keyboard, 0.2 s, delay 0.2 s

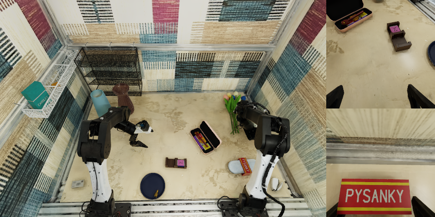R 531 848 510, 64 77 0, 2 -2 -100, 92. L -86 789 436, 80 58 -18, -28 8 -96, 92. Camera 875, -1 77 63, 100 1 0

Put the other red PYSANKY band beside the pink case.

R> d1
